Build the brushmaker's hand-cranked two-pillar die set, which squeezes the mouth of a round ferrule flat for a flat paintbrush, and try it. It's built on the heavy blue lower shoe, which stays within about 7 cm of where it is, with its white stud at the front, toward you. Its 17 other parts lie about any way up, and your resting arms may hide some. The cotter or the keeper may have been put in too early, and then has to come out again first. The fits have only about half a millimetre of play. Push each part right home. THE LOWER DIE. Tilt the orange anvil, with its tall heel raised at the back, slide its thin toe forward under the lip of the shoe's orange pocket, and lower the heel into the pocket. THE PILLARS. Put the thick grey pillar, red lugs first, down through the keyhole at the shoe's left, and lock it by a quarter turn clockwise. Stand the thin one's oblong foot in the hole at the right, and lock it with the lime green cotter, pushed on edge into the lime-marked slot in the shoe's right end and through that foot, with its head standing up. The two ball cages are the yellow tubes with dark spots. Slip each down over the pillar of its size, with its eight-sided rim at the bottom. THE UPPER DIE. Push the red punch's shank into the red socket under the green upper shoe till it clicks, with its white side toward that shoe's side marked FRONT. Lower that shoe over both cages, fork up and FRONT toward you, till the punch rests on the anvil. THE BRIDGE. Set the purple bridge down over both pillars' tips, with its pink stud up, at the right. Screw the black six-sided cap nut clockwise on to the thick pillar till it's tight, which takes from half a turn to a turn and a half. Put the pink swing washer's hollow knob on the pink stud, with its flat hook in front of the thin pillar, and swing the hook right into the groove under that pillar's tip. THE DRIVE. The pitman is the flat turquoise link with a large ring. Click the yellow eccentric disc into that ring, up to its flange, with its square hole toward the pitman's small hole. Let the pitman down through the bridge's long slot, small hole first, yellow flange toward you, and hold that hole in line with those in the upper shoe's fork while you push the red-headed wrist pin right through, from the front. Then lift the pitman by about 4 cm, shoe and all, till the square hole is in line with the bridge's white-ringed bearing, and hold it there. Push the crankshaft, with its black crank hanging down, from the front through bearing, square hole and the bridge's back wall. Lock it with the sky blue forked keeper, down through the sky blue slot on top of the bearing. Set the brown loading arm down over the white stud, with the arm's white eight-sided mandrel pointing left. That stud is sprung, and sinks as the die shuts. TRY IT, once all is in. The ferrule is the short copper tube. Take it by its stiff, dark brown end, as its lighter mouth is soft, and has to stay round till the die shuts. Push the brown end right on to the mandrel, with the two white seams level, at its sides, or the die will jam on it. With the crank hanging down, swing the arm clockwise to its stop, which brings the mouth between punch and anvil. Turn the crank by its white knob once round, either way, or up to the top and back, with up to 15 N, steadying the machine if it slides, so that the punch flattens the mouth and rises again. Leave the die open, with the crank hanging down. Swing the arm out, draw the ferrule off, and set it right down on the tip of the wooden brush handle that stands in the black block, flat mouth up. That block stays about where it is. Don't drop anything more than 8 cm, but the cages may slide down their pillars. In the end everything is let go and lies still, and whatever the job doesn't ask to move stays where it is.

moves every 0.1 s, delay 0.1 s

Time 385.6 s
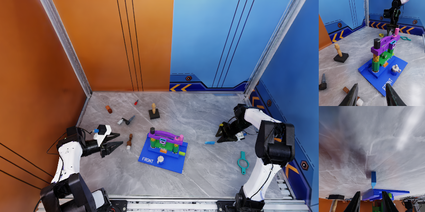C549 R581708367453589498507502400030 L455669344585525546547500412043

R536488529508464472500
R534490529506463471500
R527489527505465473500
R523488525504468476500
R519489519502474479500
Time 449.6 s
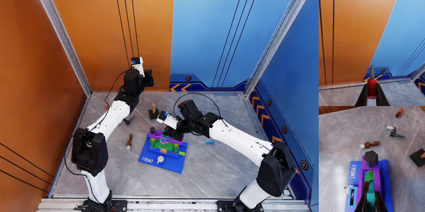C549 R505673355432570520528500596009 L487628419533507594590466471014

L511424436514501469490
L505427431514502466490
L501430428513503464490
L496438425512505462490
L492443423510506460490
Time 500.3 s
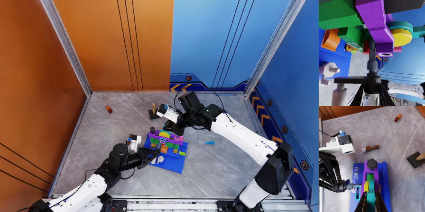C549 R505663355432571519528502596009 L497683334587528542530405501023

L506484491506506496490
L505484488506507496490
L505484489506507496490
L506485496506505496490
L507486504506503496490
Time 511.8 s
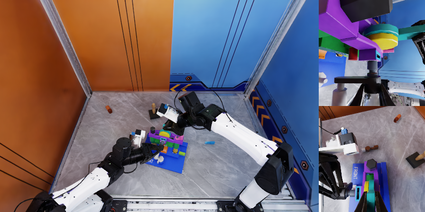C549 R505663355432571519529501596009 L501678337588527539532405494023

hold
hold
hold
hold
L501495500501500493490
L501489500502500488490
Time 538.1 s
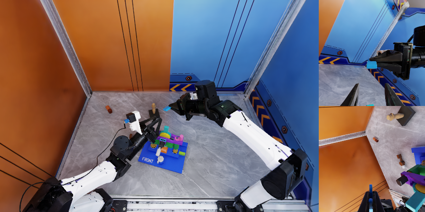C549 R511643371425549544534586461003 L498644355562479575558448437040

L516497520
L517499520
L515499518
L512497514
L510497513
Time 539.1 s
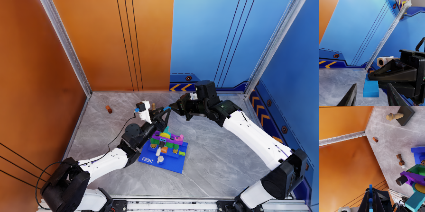C549 R511643370425550544534586461003 L507641366563479575558448437047

L501502502
L501503502
L501502502
L501502502
hold
hold
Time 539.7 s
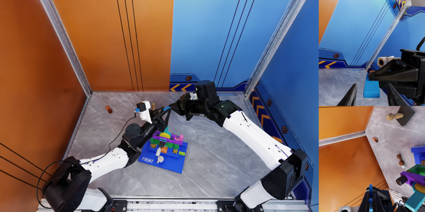C549 R511643370425550544534586461003 L507641367563479575558448437047

hold
hold
hold
L500501500500499501460
L500501500500499501460
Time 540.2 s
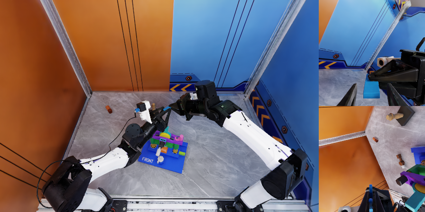C549 R511643370425550544534586461003 L507641367563478575558449437037

L500501500500499501473
L500501500500500501480
L500501500500500501480
L500501500500500501480
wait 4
R500500500500500500524
R501500500500500500524
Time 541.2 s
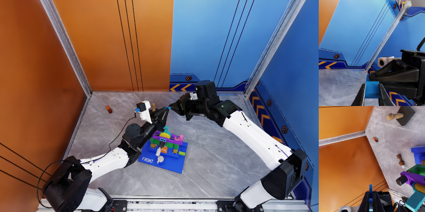C549 R511643370425550544534586461006 L507641367562479575559449437021

R501501500500500500517
R501501499
R506499495499500499500
R511496491
R519491487
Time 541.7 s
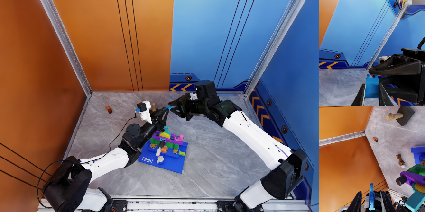C549 R511644370425550543534585460026 L507642367562479575560450437021

R526483484
R526478484
R522479487502500502500
R513486490
R507491493
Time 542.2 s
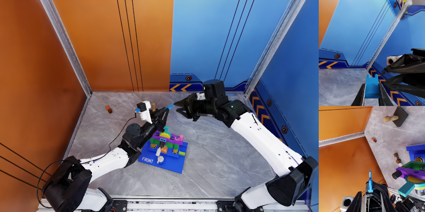C549 R517640367426551544535585460026 L507642367562479575559450437021

R505493494
R505492495
R505492496
R505492496
R505492496
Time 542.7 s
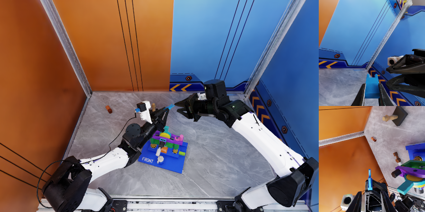C549 R518639366426551543535585459026 L507642367562479575559449437021

R503494497
R501498498
hold
R500503501
R500503501
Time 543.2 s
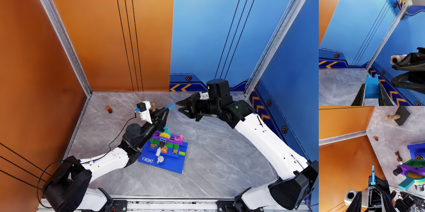C549 R519637365425549544534586461026 L507642367562479575559449437021

R500503501
R500503501
R500503501
R500502501
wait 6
R505499498503497498500 L503497502498500501490
R510497496506494497500 L506496505496500503490
R519499494515488494500 L510486508494502504490
R525499491524483493500 L514480508491503505490
R530503487534478490500 L519471502486508505490
R531503486542474489500 L523466495482512505490
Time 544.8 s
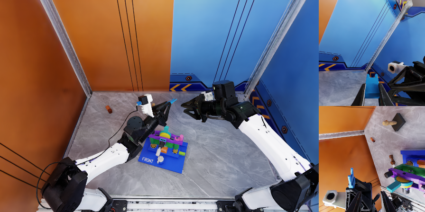C549 R527641365425550542543586473026 L509632370563481575559448438021

R529505485548472488500 L526470478475519505490
R527508484551471487500 L528479464470525505490
R525512482553472486500 L528501449462530506490
R523512481554473486500 L527518441458532506490
R521513479555474486500 L524537436454532508490
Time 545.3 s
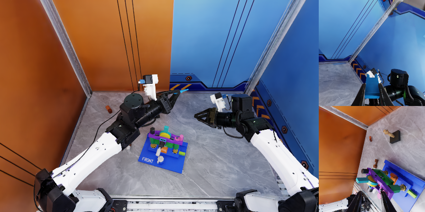C549 R540650361421544543556580522026 L516610362577491563545437436021

R519513478555475486500 L520545434452531508490
R517514478553478487500 L515548434451529509490
R515515477550480487500 L510546432451528509490
R512514479545483489500 L504544432450525510490
R509512480540485490500 L499542431450523512490
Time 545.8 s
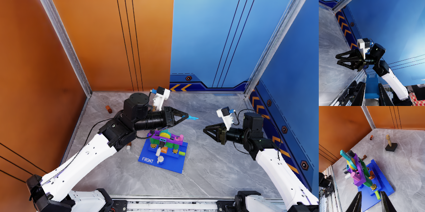C549 R552663352417533545556539573026 L524621337594523524530411466021

R506509483534487492500 L494539434451519516490
R504507485528489493500 L490537438452515519490
R503504488522492495500 L488536455461508526490
R502504489516494496500 L489539472469503532490
R500501492510496498500 L492540506490497536490
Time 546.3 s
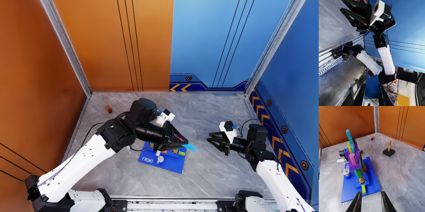C549 R556670347416527547550506586026 L522630317590543490543410504021

R498498495505497500500 L492544531507493539490
R498496497502497501500 L488543551523494540490
R498496497 L483540560531496540490
R498497497 L476539559531500541490
R498497497 L471538556530502543490
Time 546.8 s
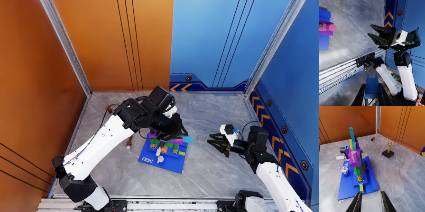C549 R556670346415526547548500588026 L523636332568573507573432496021

R498497498 L467539547524504542490
R499498498 L465538539519505541490
L464537528512505538490
L466534520508506534490
L468532512504505530490
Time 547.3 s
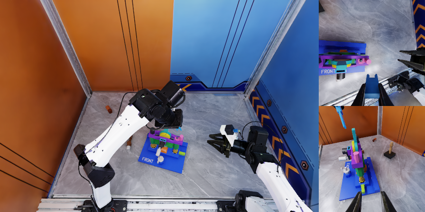C549 R556670345414525545547500588026 L517643347540587528591465479021

L470531507501504527490
L472531502498503524490
L473533498496503522490
L477539496494502519490
R500498501 L480541494493501516490
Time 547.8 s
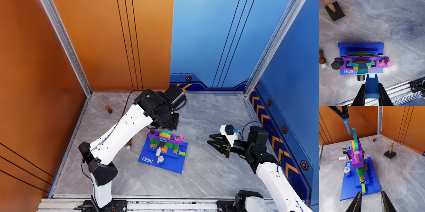C549 R556670345414525545546501589026 L510649350520592532596488473021

R500498501 L483535494495500512490
L486525495497500508490
L489513497499500505490
L491506498500500504490
L492505499500500504490
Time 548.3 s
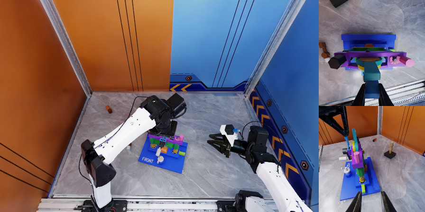C549 R556670345414525545547501589026 L506661348509596526596498473021

L491506498499500504490
L490506498499500505490
L490506497499500505490
L491505498499500504490
L493504498499500503490
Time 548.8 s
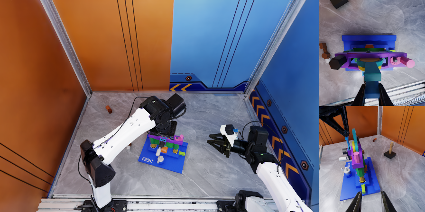C549 R556670345414525545547501588026 L506662348509596526596499473021

L495502498
L496501499
L498500499
hold
hold
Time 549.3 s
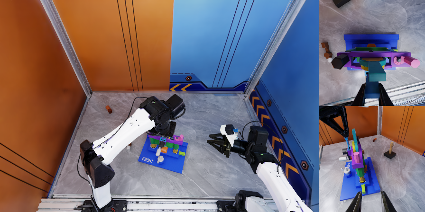C549 R556670345414525545547501588026 L504662348507596526596500473021

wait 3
L500501501
L499502501498500499490
L499503501
L500504500
L502505498
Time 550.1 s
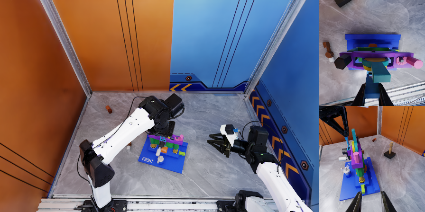C549 R556670345414525545547501588026 L503663349506596526597501474021

L502506497
L502505497
L503503497
L503501498
L504500498
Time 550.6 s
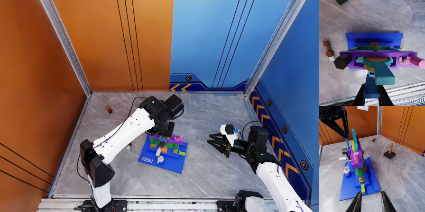C549 R556670345414525545547501588026 L503664348505597525596502474021

L504500499
L503500500
L502500500
hold
hold
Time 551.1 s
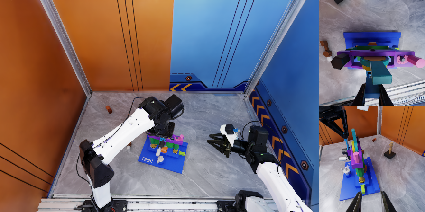C549 R556670345414525545547501588026 L503664348507597524596500473021

hold
hold
L501500500
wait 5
L501501501
L502503502
L501504502
L501504502
L501505501
L501507501
L500508500
L499508500
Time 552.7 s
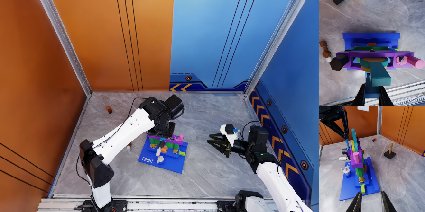C549 R556670345414525545547501588026 L504664348508597524596499473021

L499505500
L499503500
hold
hold
L500503500
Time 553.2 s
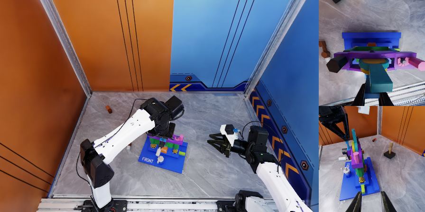C549 R556670345414525545547501588026 L504666348507597524596499473021

L501505501501500499490
L501507501
L501508502
L500508501
L500508501
